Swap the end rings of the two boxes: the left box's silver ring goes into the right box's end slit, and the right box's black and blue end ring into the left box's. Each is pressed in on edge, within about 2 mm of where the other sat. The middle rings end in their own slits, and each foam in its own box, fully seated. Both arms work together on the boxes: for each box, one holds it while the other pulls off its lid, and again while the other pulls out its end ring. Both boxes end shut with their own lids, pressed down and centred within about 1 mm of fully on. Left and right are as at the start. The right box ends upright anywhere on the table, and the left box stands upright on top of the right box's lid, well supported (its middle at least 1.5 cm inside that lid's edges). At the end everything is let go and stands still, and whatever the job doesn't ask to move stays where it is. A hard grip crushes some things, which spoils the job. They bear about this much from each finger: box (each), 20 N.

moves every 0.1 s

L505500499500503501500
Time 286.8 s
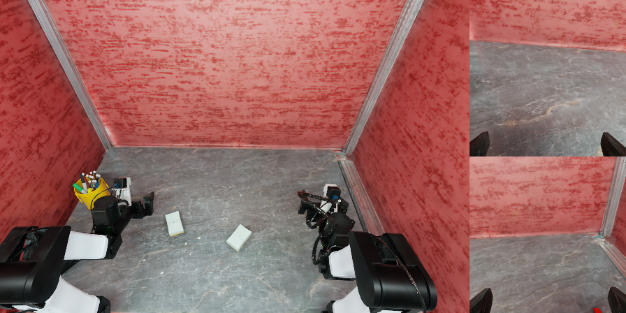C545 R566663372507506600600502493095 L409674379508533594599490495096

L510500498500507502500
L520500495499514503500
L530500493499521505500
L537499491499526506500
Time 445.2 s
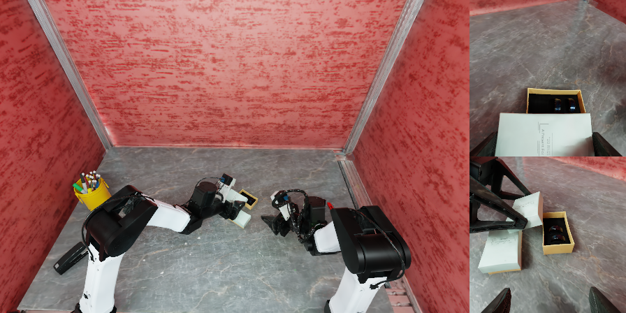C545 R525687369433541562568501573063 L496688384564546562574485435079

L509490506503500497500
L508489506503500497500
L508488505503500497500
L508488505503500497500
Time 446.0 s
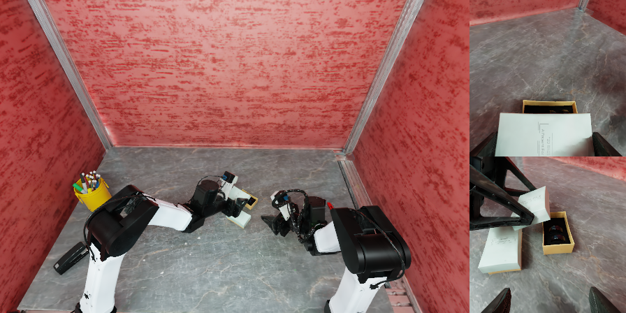C545 R525687369433541562568501573063 L499685385565543563573485434079

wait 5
L502504502
L505506504
L509508506499499501500
L510508506
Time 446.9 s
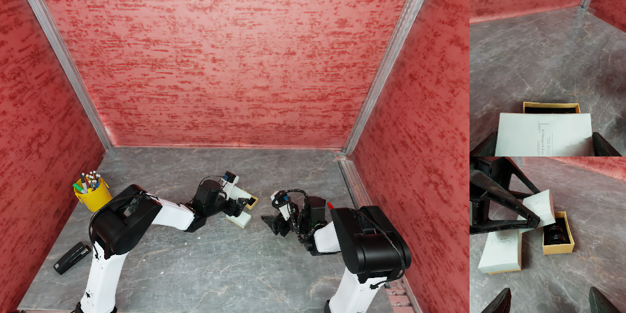C545 R525687369433541562568501573063 L500686387565543563574485435079

L509506504
L507507503499500502500
L505508503498499502500
L505508503498499502500
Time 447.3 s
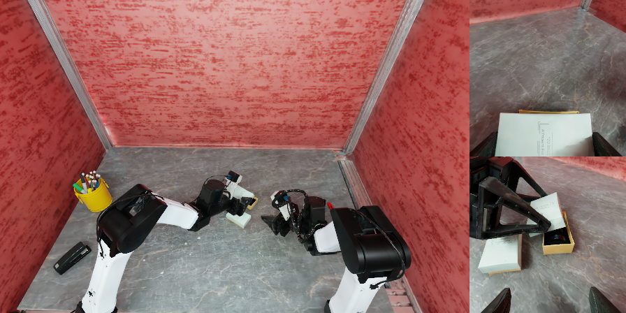C545 R525687369433541562568501573063 L503687389564543564575485435079

L505508502498499502500
L504509501498500503500
L503508500498500502500
L502507500498500502500
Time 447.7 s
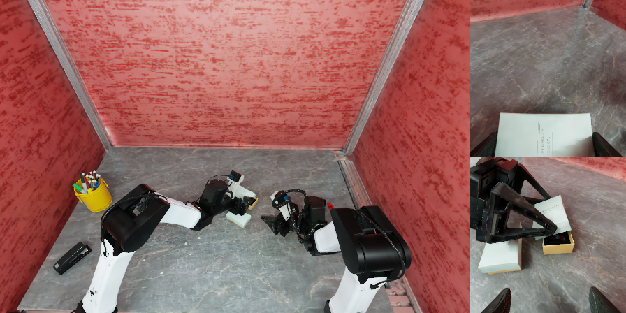C545 R525687369433541562568501573063 L504689389564543564575485435079

L501506499
L501505499
L501505498
L500505498
L500505498
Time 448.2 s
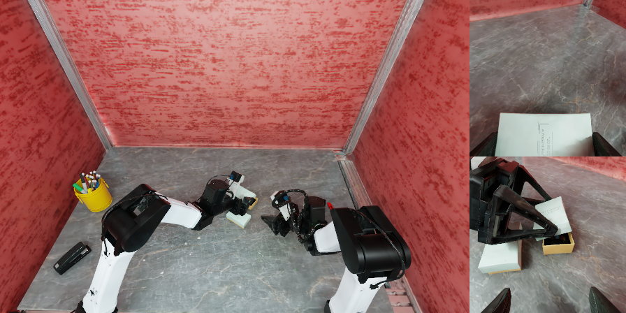C545 R525687369433541562568501573063 L504689389563544564575485436079

L500504499
L500503499
hold
hold
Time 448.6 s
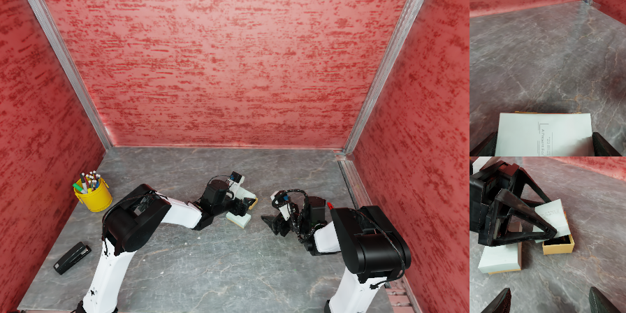C545 R525687369433541562568501573063 L504690389563545563575485436079

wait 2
L502499501
L504500502
L506500504500500501500
L507500504
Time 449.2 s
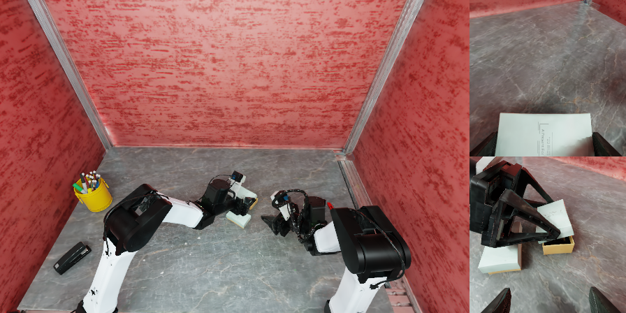C545 R525687369433541562568501573063 L506690390563545563575486436079

L508501501
L507502499499499502500
L506503498498499502500
L504504499497499503500
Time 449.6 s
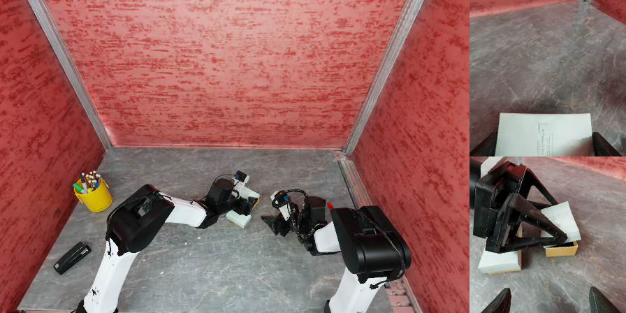C545 R525687369433541562568501573063 L509690390562547563575486436079

L502504500497499503500
L501504501497499504500
L501505500497500504500
L502505500497500504500
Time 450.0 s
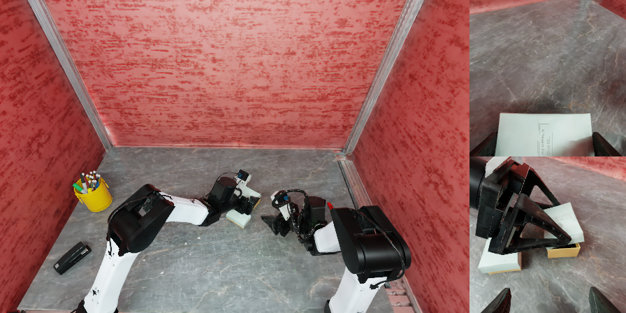C545 R525687369433541562568501573063 L509690390561550562576487436079

L501505500497500504500
L502505500497500504500
L501505500497500504500
L502505500497500504500
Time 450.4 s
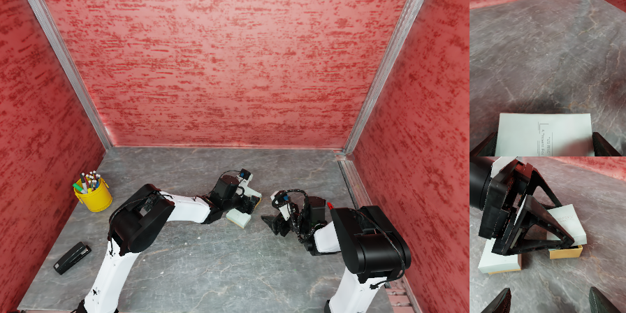C545 R525687369433541562568501573063 L510690390559553561577487437079

L502506499497500504500
L502506499497500505500
L502506499498500505500
L502505500498500505500
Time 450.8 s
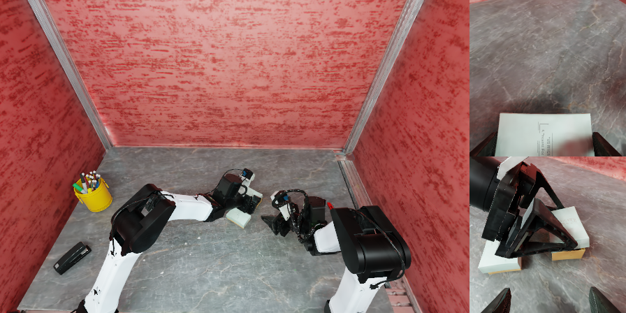C545 R525687369433541562568501573063 L512691391557557560577489437079

L501505500498500505500
L501505500499500506500
L501506500499500506500
L502506500499500506500
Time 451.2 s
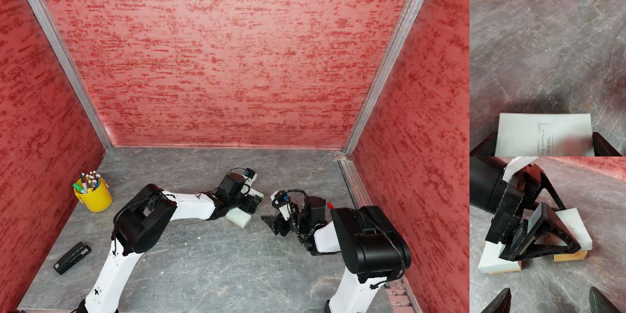C545 R525687369433541562568501573063 L513692391555559559578490438079

L501506499499500506500
L500505499499500507500
L500505499499500507500
L500505500499500508500
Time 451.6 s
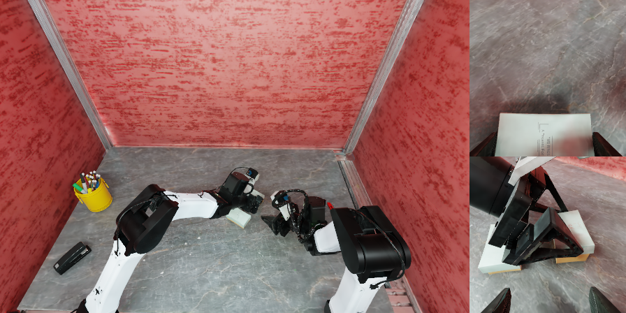C545 R525687369433541562568501573063 L513692391552562559579493439079

L499505500499501508500
L499505500498501508500
L498505500498501507500
L498505500498500507500
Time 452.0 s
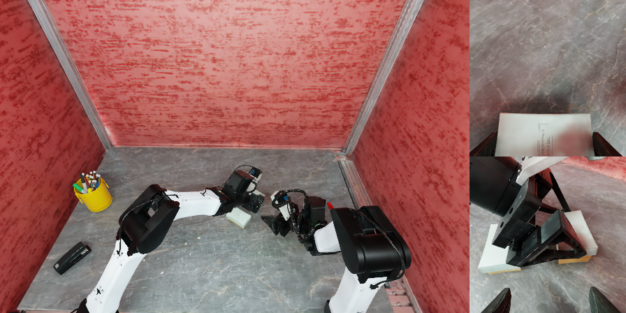C545 R525687369433541562568501573063 L514692391549565558579496439079

L497505499499500506500
L497505498499501505500
L497505498500501504500
L498504499500501503500
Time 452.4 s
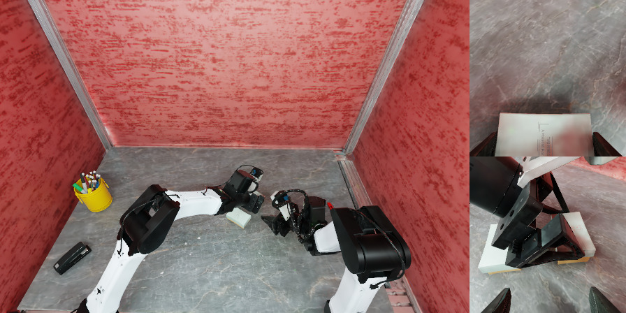C545 R525687369433541562568501573063 L514693391546568557579498438079

L498503500
L499502500
hold
hold
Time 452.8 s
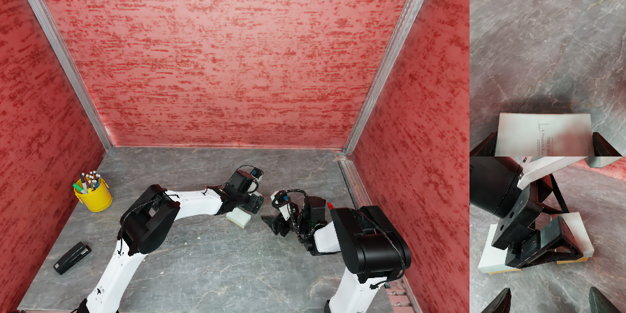C545 R525687369433541562568501573063 L514693391546568557578499438079

L499504500
L499507500
L498511499
L498514498
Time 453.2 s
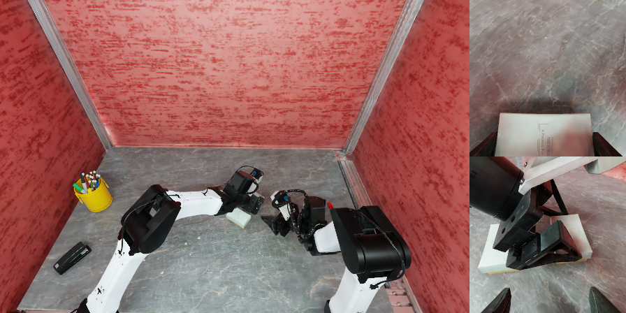C545 R525687369433541562568501573063 L514694391545568557578500438079

L498513498
L497515497
L496516496
L496517495
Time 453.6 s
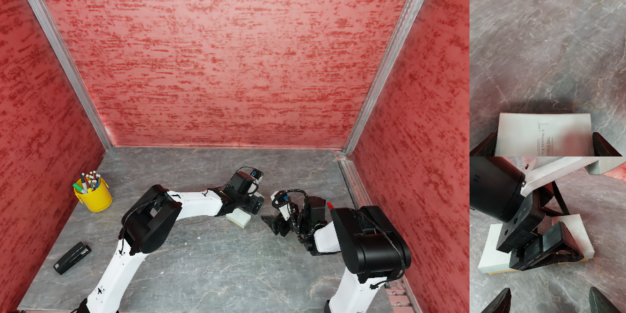C545 R525687369433541562568501573063 L514695391546567558578500438079

L495516495
L495516495
L497507496
L499497498
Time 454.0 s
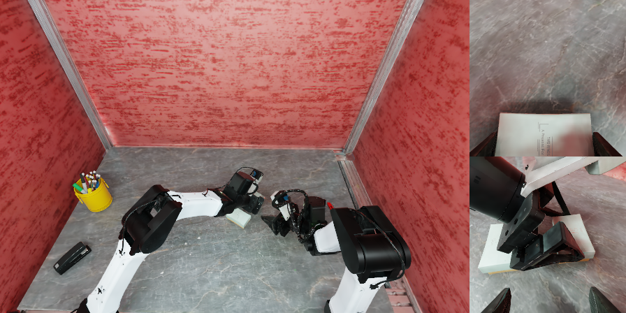C545 R525687369433541562568501573063 L514695392547566559579500438079

L500473500501500498500
L502449501505500495500
L500429498508500492500
L499408496510500489500
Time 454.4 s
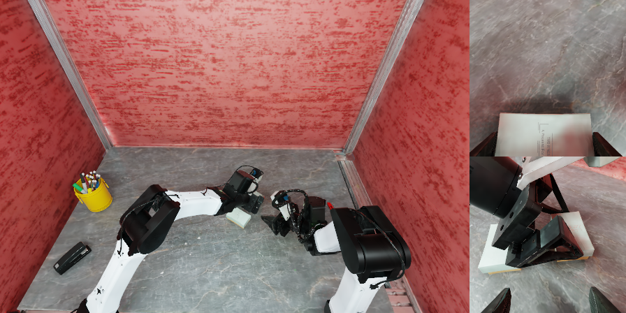C545 R525687369433541562568501573063 L513691391546567558579500438079

L500414497510500489500
L493434487507499492500
L484464474502498497500
L476484463498498501500
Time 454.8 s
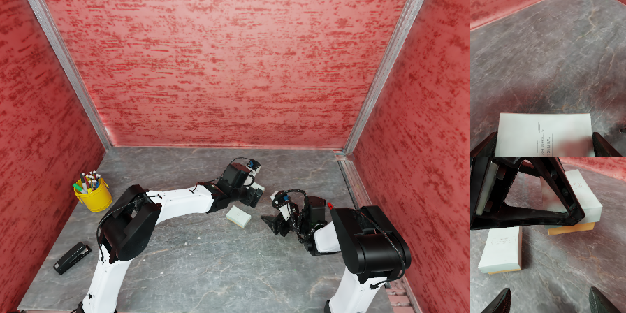C545 R525687369433541562568501573063 L511678386548563561579500438079

L481484470
L481476472500497498500
L479471472501496497500
L476472468500496497500
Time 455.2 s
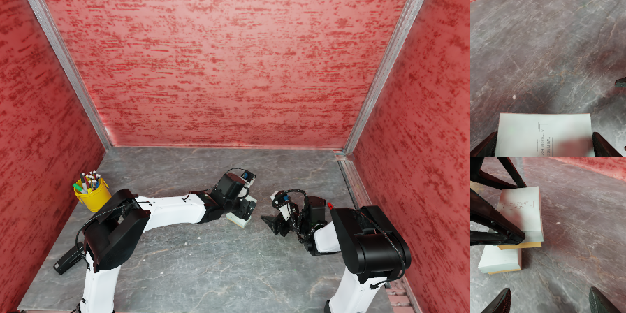C545 R525687369433541562568501573063 L504680376544568559579502439079

L482473475501496496500
L485478479501496496500
L486484482500496497500
L485488482500497497500
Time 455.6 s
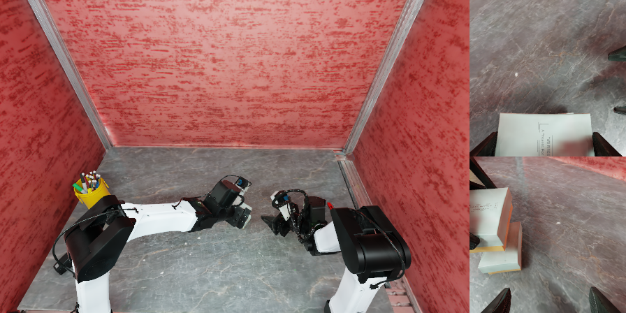C545 R525687369433541562568501573063 L499680368542570558580502440079

L489484487501497496500
L493485492502497495500
L497484497503497495500
L498486498503498494500
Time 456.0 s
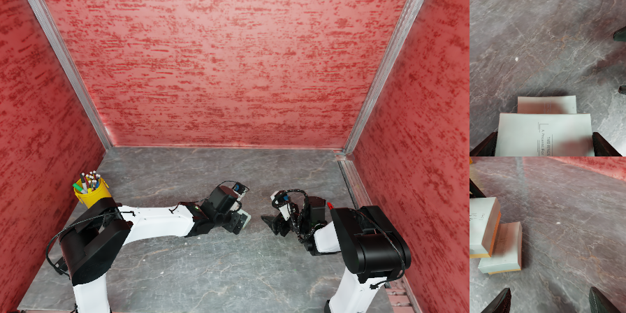C545 R525687369433541562568501573063 L496683365539572557580503441079

L500485500504498494500
L501485501504498493500
L503485502504498493500
L503485503504498493500
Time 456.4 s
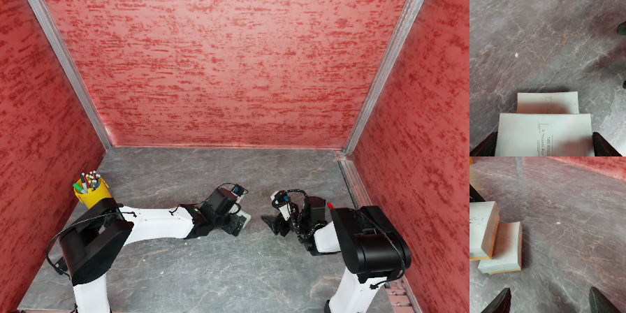C545 R525687369433541562568501573063 L495685365539572557581503441079

L503486502504498493500
L503487502503499494500
L502488502503499494500
L503487502503499494500
